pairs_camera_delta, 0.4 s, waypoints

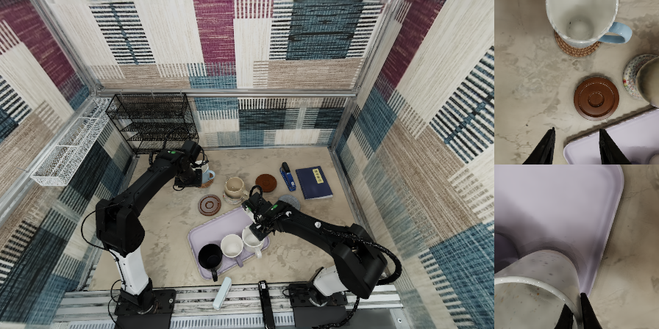R 53 261 843, -14 45 88, 75 -54 39, 8. L -227 83 884, -1 41 91, 100 -5 3, 43. Camera 901, -1 -63 -78

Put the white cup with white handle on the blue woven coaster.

R: position x=+0 y=-33 z=-18 rotation rx=+1.7 ry=-2.0 rz=+1.9 grip=-8 | L: position x=+0 y=+0 z=+0 grip=+1
